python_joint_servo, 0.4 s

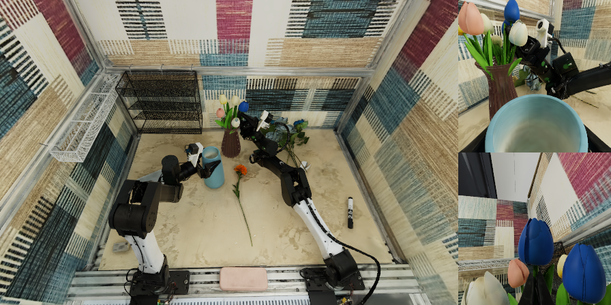R joints 23 174 148 85 -27 47, 575 7 277, 28 59 76, 95 -28 -14, 4. L joints -7 104 42 63 48 -1, 423 125 189, 57 -82 0, -82 -57 1, 77. Camera -115 65 884, 62 -1 -78, -2 -100 0
right.servo_j([0.393, 3.030, 2.578, 1.481, -0.468, 0.817])
right.gripper.move(0.004)
left.servo_j([-0.125, 1.816, 0.740, 1.097, 0.845, -0.010])
left.gripper.move(0.077)

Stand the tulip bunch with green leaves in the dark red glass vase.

right.servo_j([0.393, 3.030, 2.599, 1.481, -0.467, 0.817])
right.gripper.move(0.016)
left.gripper.move(0.035)
